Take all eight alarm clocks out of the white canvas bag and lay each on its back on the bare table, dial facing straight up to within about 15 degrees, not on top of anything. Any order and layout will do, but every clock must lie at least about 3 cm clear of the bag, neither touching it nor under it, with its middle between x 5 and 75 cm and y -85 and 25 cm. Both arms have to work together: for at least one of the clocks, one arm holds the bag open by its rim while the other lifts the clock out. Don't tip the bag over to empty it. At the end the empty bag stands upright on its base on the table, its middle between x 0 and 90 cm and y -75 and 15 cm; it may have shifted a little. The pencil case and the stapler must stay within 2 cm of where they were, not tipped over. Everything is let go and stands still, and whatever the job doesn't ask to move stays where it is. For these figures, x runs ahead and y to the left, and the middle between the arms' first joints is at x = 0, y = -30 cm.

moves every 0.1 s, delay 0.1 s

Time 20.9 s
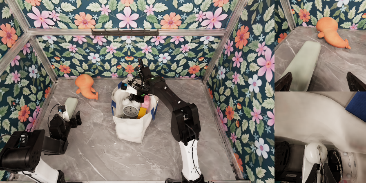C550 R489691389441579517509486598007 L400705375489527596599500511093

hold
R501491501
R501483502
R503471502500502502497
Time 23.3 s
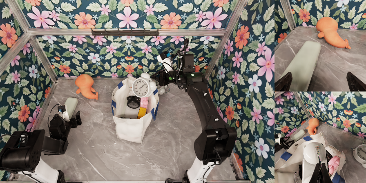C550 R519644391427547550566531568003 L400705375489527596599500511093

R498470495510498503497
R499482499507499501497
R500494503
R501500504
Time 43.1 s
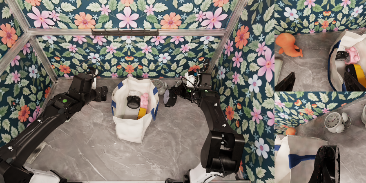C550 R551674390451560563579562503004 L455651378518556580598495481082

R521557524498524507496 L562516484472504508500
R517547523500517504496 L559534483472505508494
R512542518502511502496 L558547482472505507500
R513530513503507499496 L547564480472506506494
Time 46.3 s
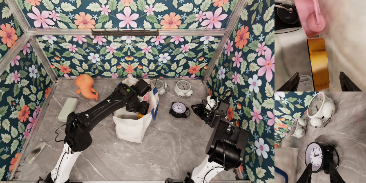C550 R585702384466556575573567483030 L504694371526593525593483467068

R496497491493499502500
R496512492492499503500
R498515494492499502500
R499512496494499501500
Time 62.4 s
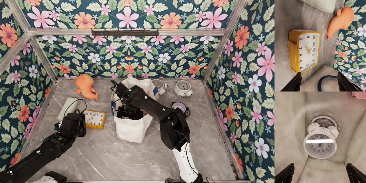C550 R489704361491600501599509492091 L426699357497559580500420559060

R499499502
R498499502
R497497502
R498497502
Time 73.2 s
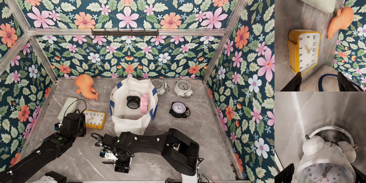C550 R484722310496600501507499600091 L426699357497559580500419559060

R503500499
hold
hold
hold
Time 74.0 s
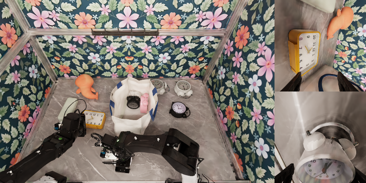C550 R485721310499600500507500600091 L426699357497559580500419559060

R504458500
R509449499
R514437502504505504500
R518429505507510506500
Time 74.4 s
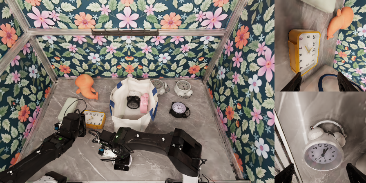C550 R485710310499600500507500600091 L426699357497559580500419559060

R518419513511519509500
R518414520514525510500
R515412530516530511493
R516415536517533511493
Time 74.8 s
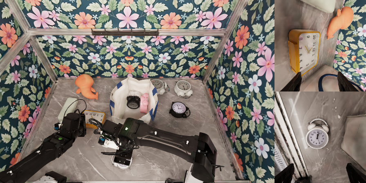C550 R487686313489599511520491598090 L426699357497559580500419559060

R517422546518536511488
R518427552518538511491
R518444566519541510486
R516461578519543509490
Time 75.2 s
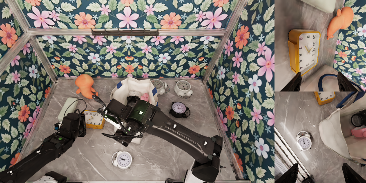C550 R489659326481593533552481583075 L426699357497559580500419559060

R516489586518543507484
R515504590519543507489
R514517589521541508483
R511524590523540510489
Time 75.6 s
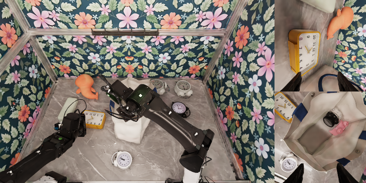C550 R494658354498585553583472548052 L426699357497559580500419559060

R512529582523537510484
R513529577524534511490
R515526565523529511490
R517522557523526512495
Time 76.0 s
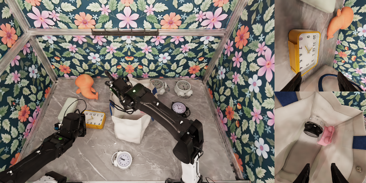C550 R498670372513578561593470519036 L426699357497559580500419559060

R519521550522523512500
R522522546522522511500
R523523541521520511500
R524522538520519510500
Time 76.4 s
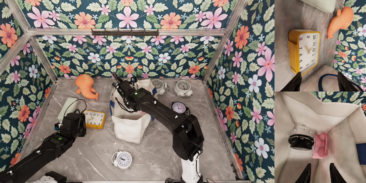C550 R506683385522570568597475494032 L426699357497559580500419559060

R515510529517514509500
R507498522514509507500
R502491515512506506500
R502491511510505504500
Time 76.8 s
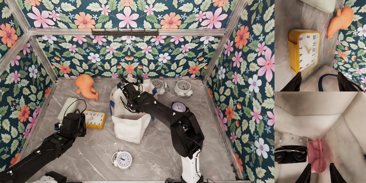C550 R509688390525566571597480484032 L426699357497559580500419559060

R504493508508505503500
R504494506507505503500
R504495505505504502500
R503495503504502502500
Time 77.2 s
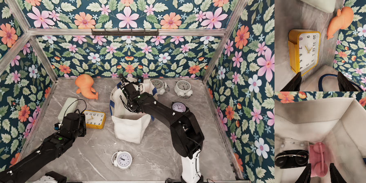C550 R509687392526563574597482481032 L426699357497559580500419559060

R502496502
R501497500
R500495500
R500495500
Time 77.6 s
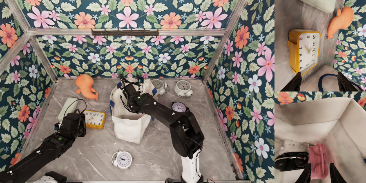C550 R509687393526561575597484480032 L426699357497559580500419559060

R501495500
R500495500
R500495500
R500495500
R500496500
R500497500
hold
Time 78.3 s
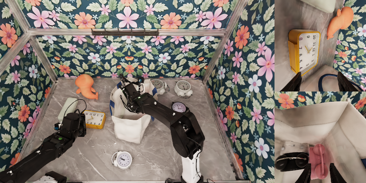C550 R510686393526561575597484479032 L426699357497559580500419559060

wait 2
R503507506
R506514513500501500500
R508524516
R506535516
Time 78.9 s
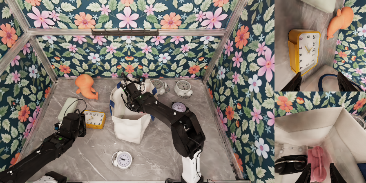C550 R512685395527560576596486477032 L426699357497559580500419559060

R502544513
R500549511497498498500
R498541508497497498500
R496530505497497499500
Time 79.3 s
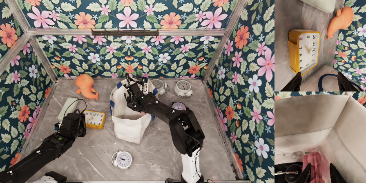C550 R514692398528558576596486476032 L426699357497559580500419559060

R495522503497497499500
R495520502497498499500
R496521501496498499500
R496522501496498499500
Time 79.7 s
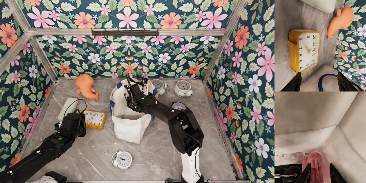C550 R514693399527558577596486476032 L426699357497559580500419559060

R497520500496498499500
R498514499
R500506499
hold
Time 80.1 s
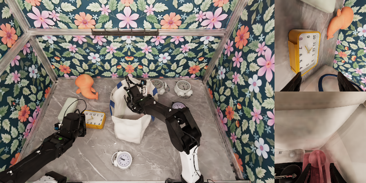C550 R513698399526560575596485478032 L426699357497559580500419559060

hold
hold
hold
R500500499500501500467
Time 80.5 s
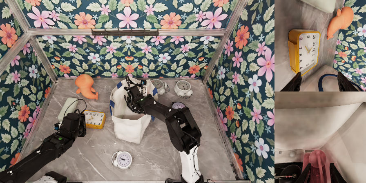C550 R513698400526560575597485479032 L426699357497559580500419559060

R500499499500501500467
R501500499500501500487
hold
R501491499
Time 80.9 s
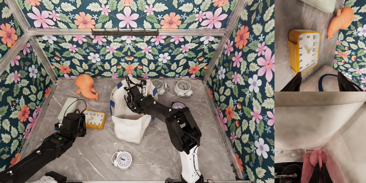C550 R513698400526560575597485479004 L426699357497559580500419559060

R502483499
R501472496
R499461494
R496450486503502501496
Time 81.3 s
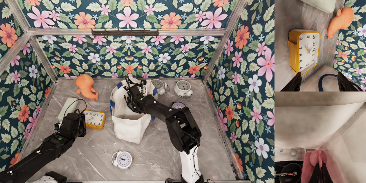C550 R513698399527562574596483479004 L426699357497559580500419559060

R495442480505503502496
R492431473507504504496
R490423472509505506496
R490418471511506509496
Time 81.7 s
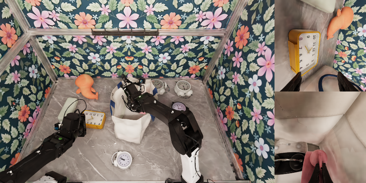C550 R511689393527564572596482479004 L426699357497559580500419559060

R490419470511507511496
R494419469512509513496
R498418469512510514496
R510419470513512516496
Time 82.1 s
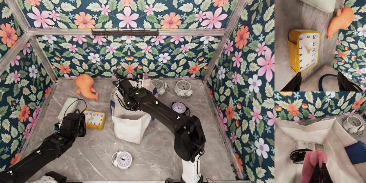C550 R505671385523562575597493475004 L426699357497559580500419559060

R519418470514514517496
R528424474515515517496
R532429477515515516496
R527449483512511511496
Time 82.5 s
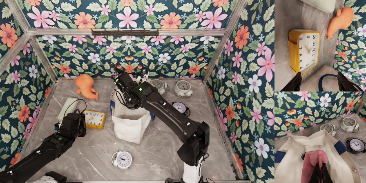C550 R507653379522559578593511465004 L426699357497559580500419559060

R519464488509508507496
R513474493507505504496
R510478495506504503496
R509477496507503503496
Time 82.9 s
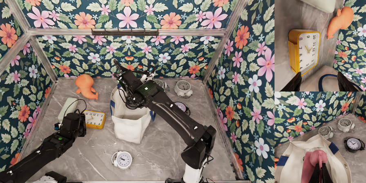C550 R510647376524557579590517461004 L426699357497559580500419559060

R508476497507503503496
R507477497506502503496
R506480497505502503496
R504488498503501501496
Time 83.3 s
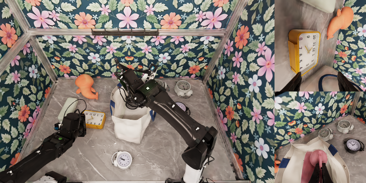C550 R512643376524555580589520460004 L426699357497559580500419559060

R501498499
R499504500
R497506501
R497505501
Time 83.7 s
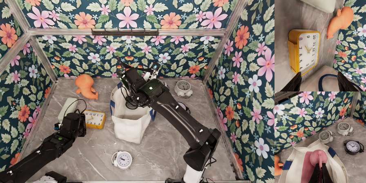C550 R513640375525553581589522459004 L426699357497559580500419559060

R497505501
R497505501
R497505501
R497505501
R497505501
R498504501
R498504501
R498504501
R499503501
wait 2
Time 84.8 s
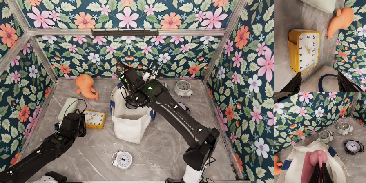C550 R513641375525553581589521459004 L426699357497559580500419559060

hold
R510490497503503504496 L506491498499506505500
R520480494506506508496 L511481497499513510500
R544469491511513514496 L520465495499522517500
R566457487516519520496 L525455493499529522500
R586463488520524523496 L529453490497533526500
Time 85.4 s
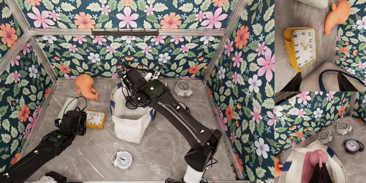C550 R518639375526552581586526455004 L429692358501559581514420558060

R590474489523526523496 L528458486495535529500
R584500492521525520496 L528464484494536531500
R575517498521524518496 L528470483492537533500
R566530503520522516496 L529476483492537534496
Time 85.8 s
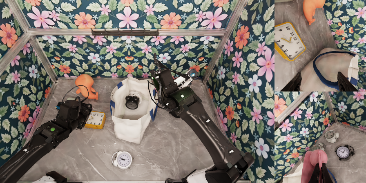C550 R547637370541546579565547440004 L439673357514559580550426546060

R560535504521520515496 L529478483492537534500
R554536505522518515496 L530484483493537534495
R551536506524517515496 L530487483493536534500
R549537507524517514496 L533495484493536534500
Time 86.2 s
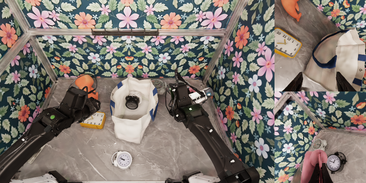C550 R572659369558543570542558430004 L452660356523568570584451521055

R547539508524516513496 L534500485494535534500
R545541509524516512496 L529506487495531531500
R544543510525516512496 L522509489496526527500
R541548511524516511496 L508507493497516520495
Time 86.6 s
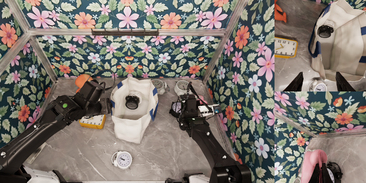C550 R587677367567541562524567430004 L464658354525577559596473494055

R540550511524517510496 L499504495498508513495
R536548512524517509496 L494502497499503508500
R534547512525517508496 L494502498500502505500
R523535511523513506496 L496502499500501504500
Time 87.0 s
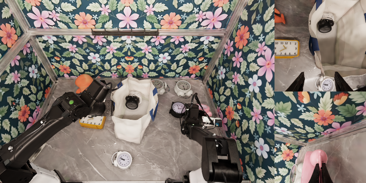C550 R600701367574543551505573432004 L466659353522581555597483485050

R515524510521509504496 L497501500501500503500
R508511509519506501496 L497501500
R505513505513503500496 L498501500
R504514500508502500496
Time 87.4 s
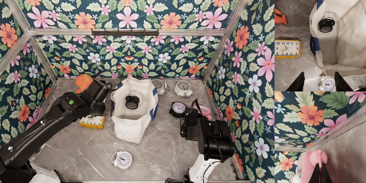C550 R604712370577538551496583444004 L465659353521581555598485484050

R503516496504501500496
R502517493501500501507
R502519490
R502518488496500501500
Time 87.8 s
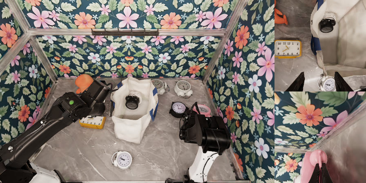C550 R604715371578533553495588452004 L465659353520581556598486484050

R502517487495500501500
R502516486494499501514
R502515485493499501505
R502512489494499501521
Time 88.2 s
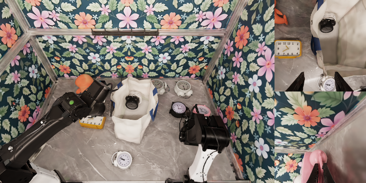C550 R604717369578533552495588452011 L465659353520581556598486484050

R501506495496499501516
R500504497497499500511
R500504497497499500500
R501504498
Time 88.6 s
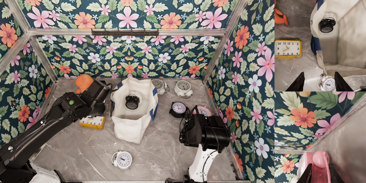C550 R605718367579535551494587450029 L465659353520581556598486484050

R501504497
R500504498
R500503498
R500503499
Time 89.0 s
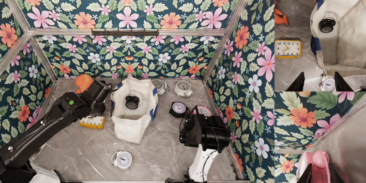C550 R605718367579535551495586449029 L465659353520581556598486484050

R500502499
hold
hold
hold
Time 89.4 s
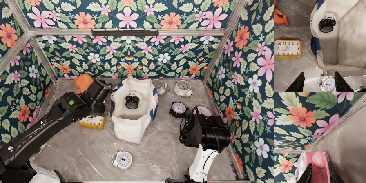C550 R605719367578536551495585448029 L465659353520581555598487484050

hold
R494500496 L503508507500501500500
R489499493 L506516514
R482497489 L509525519500502500500
R478492487 L512529521
R478479486504502500500 L511527521501502498500
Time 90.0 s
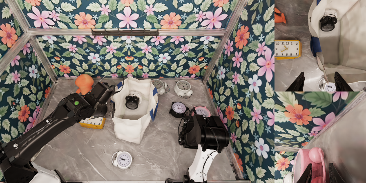C550 R600721364576538552496583445029 L466667355518583553598489483050

R480470484504503500500 L511523521502501497500
R485458486501500497500 L509511517503501496500
R488453487496497494500 L507503512503501496500
R490454489487487487500 L505496509503501496500
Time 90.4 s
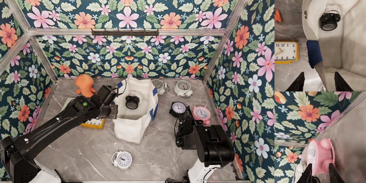C550 R594710362575535556497586450029 L468674358519583553598489483050

R489457492479478481500 L504495507502501497500
R487461497474471477500 L502497505501501498494
R485463502471466475500 L501498505501500498495
R485465505470464474500 L501498504501500498487
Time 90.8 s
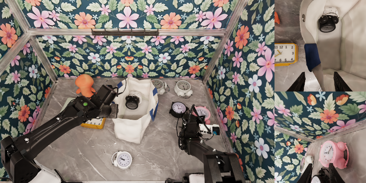C550 R591692360567530568526576441029 L468673359521582554598487482045

R484464508470462474500 L501497503501500499490
R481460511471461474500 L501499501500500499484
R479457512473460475500 L501500500500500500489
R477458510473459475500 L500500500500500500469
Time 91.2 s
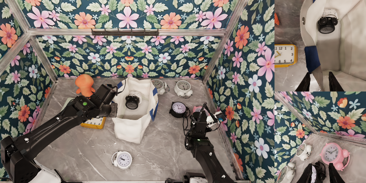C550 R589681361553533578558553438029 L469673360522581555597486482028

R476460507473459476500 L500499500500500500475
R473461506473458476500 L500500500500500500491
R471461504474458476500
R467464504476457476500 L497503501
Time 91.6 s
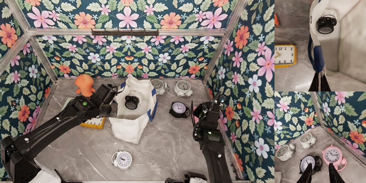C550 R585664364531544584589518458029 L469673360522581555597487481003

R464469504477457476500 L494505502
R456473505479457476500 L494505502
R451475506482457476500 L495504501
R440478508486456476500 L495503499
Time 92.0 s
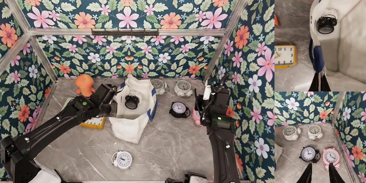C550 R578655367514555582599492489029 L469674361523581554597485481003

R432481510490455477500 L496502499
R425486512494456478500 L496502499
R421487515497456479500 L496502499
R419490517500457480500 L496502499
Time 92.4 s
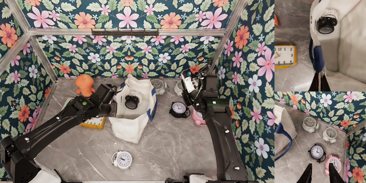C550 R557651372491564576589470535029 L468674361523581554597485481003

R418489520503458482500 L496501499
R418492520504459483500 L497501499
R418493521505459484500 L497501499
R419501521505459486500 L497501499
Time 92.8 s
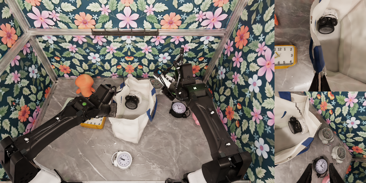C550 R528651381471569566553455571029 L468674361523581555597485481003

R420509520504458487500 L497501499
R430528518502462489500 L497500499
R438542517501467490500 L498500499
R454550513502477494500 L498500499
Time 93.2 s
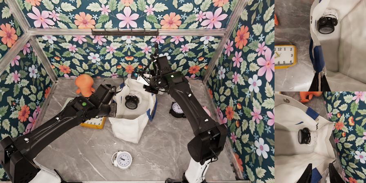C550 R508659388459574554520450584029 L468674361523581555597485482003

R463546515504484498500 L498500499
R469538515507491501500 L498500499
R471535516509494503500 L498500499
R472533515509497504500 L498500499
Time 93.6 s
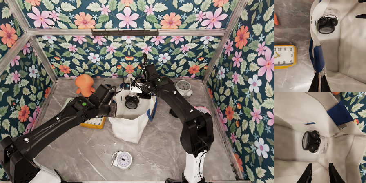C550 R499678391458578546503450587029 L468674361523581555597485482003

R474532515510499504500 L498500499
R480516515509500504500 L498500499
R485502513508501504500 L498500499
R489491511506501505500 L498500499
